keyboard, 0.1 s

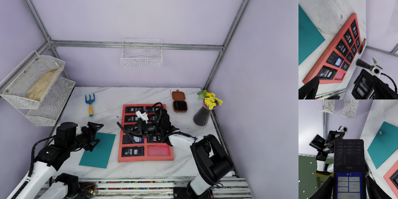R -76 662 343, -98 12 -13, 9 97 23, 54. L -240 683 344, 51 57 64, 28 -82 51, 92. Camera 862, 3 76 65, 100 -3 0

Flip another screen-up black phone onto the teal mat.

R> a8 r6 w2 k3 q1 j1 x15 L> d7 r9 s2 i4 e1 l2
